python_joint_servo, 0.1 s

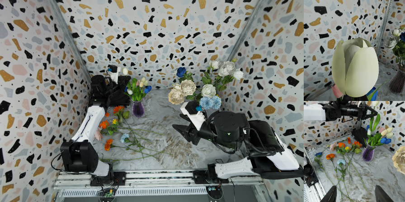R joints 81 68 108 -68 27 10, 117 -54 463, 59 69 -42, 78 -62 7, 51. L joints -2 85 78 8 42 -7, 442 181 412, 72 -69 1, -69 -72 11, 3. Camera -130 61 881, 64 -2 -76, -2 -100 1
right.servo_j([1.409, 1.188, 1.882, -1.180, 0.475, 0.169])
right.gripper.move(0.051)
left.servo_j([-0.044, 1.492, 1.355, 0.134, 0.738, -0.118])
left.gripper.move(0.003)

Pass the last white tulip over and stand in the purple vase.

left.servo_j([-0.044, 1.522, 1.225, 0.332, 0.747, -0.103])
left.gripper.move(0.000)
